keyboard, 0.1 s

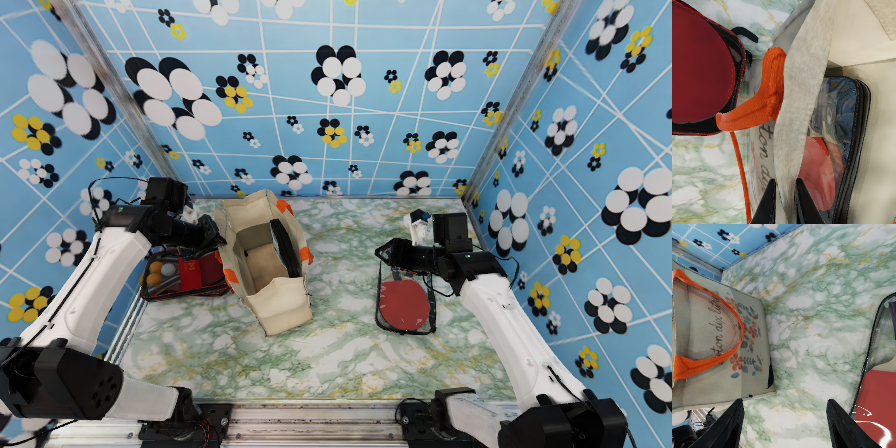R 129 577 373, -60 63 50, 77 63 12, 60. L -301 570 405, 28 87 42, 78 -45 42, 13. Camera 798, 0 77 64, 100 0 0

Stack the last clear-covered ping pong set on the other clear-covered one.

R> a22 r15 w1 i2 q2 l2 x1 L> x6
